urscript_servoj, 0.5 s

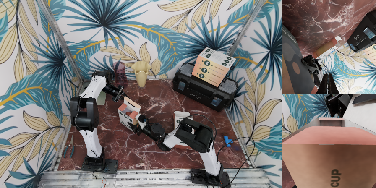R joints 61 123 45 79 2 -2, 251 150 115, 51 86 -2, 86 -51 0, 56. L joints 2 107 93 -76 52 -49, 353 183 186, -1 -78 -63, 79 -39 48, 1. Camera -135 55 883, 61 6 -79, 10 -100 0
servoj([1.0608, 2.1463, 0.7905, 1.3791, 0.0329, -0.0381]) # right
rq_move(97) # right
servoj([0.0275, 1.8746, 1.6201, -1.3288, 0.9163, -0.8512]) # left
rq_move(252) # left

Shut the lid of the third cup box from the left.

servoj([1.0608, 2.1463, 0.7905, 1.3797, 0.0322, -0.0389]) # right
rq_move(100) # right
servoj([-0.0112, 1.6598, 1.6166, -1.3979, 0.6681, -0.9731]) # left
